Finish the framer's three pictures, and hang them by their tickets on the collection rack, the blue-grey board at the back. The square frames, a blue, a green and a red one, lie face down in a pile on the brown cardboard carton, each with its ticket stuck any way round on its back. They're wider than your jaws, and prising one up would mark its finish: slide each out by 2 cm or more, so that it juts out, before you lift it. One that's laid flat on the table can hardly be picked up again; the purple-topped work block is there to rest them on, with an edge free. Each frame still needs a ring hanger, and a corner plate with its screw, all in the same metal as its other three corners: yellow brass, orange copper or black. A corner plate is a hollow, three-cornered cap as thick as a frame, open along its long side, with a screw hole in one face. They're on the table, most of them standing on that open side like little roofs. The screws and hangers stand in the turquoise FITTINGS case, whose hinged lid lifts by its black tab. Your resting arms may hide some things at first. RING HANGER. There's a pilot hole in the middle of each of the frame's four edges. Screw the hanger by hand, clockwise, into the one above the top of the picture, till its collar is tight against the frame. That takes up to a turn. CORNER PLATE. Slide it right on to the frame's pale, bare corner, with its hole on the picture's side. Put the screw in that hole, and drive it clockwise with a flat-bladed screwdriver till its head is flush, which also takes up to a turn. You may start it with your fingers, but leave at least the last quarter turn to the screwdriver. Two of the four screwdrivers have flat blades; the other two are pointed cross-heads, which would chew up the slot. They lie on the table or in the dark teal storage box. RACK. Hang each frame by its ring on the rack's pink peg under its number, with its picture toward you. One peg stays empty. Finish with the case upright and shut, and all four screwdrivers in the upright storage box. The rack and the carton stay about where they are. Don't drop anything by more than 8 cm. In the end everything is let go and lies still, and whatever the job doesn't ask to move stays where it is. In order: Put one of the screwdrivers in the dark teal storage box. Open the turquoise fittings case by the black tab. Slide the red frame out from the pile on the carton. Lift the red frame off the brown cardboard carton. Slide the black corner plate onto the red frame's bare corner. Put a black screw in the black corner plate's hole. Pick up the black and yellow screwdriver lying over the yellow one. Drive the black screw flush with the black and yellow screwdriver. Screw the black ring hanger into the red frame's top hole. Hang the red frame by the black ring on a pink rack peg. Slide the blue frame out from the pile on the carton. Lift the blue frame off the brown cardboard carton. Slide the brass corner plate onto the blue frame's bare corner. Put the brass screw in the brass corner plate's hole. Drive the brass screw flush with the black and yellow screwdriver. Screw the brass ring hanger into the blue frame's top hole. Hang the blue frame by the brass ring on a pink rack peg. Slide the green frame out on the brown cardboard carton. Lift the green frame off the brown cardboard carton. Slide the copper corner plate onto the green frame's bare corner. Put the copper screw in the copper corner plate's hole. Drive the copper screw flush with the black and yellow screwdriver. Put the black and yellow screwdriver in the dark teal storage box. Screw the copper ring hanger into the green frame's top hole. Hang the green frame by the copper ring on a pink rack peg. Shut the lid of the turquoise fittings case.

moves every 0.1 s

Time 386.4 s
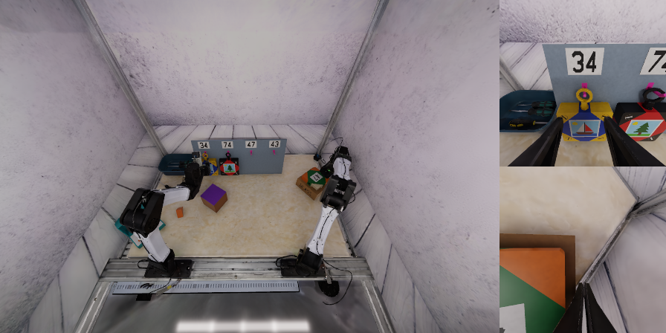C549 R618709416500591542577473558000 L431677415497521598600499503055

R502487498
R501487498
R501486498
R501487499
